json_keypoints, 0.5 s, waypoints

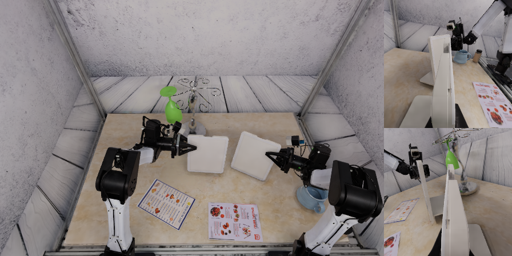R 376 -259 158, 45 89 -4, 86 -45 -26, 12. L 398 60 179, -7 -100 -5, -98 6 18, 12. Camera -131 73 903, 66 -1 -75, -1 -100 0
{"right": {"points": [321.4, -366.2, 162.9, 362.0, -252.2, 161.8, 389.5, -266.6, 153.6]}, "left": {"points": [407.1, 179.1, 185.1, 382.4, 60.6, 181.7, 414.0, 58.6, 175.8]}}

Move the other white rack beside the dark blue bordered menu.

{"right": {"points": [315.7, -370.8, 163.4, 346.7, -251.3, 165.2, 396.2, -278.2, 148.8]}, "left": {"points": [392.5, 210.7, 181.4, 382.6, 90.8, 177.0, 402.2, 91.0, 173.1]}}
